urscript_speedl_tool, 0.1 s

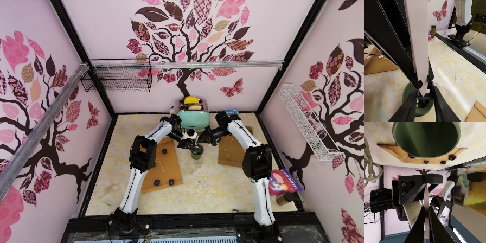R 88 721 477, -91 36 -20, 24 5 -97, 9. L 70 776 474, 85 39 -36, -39 -1 -92, 30. Camera 907, 0 76 65, 100 0 0

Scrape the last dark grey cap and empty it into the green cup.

speedl(in_tool([0.000, 0.000, 0.000, 0.00, 0.00, 0.00]), a=5) # right
rq_move(255) # right
speedl(in_tool([0.000, 0.000, 0.000, 0.00, 0.00, 0.00]), a=5) # left
rq_move(201) # left
